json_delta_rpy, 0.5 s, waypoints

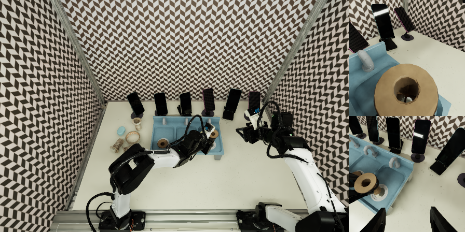R 338 -247 241, 70 41 -59, 49 -87 -3, 55. L 344 -114 147, 59 -74 -34, -77 -64 7, 27. Camera -117 67 892, 63 1 -78, 0 -100 -1

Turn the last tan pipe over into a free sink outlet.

{"right": {"position": {"x": -3.3, "y": -6.1, "z": -14.5}, "rotation": {"roll": -3.1, "pitch": 4.2, "yaw": 0.7}}, "left": {"position": {"x": -1.9, "y": 2.6, "z": -20.0}, "rotation": {"roll": 2.3, "pitch": -3.2, "yaw": -0.5}, "grip": 0.11}}
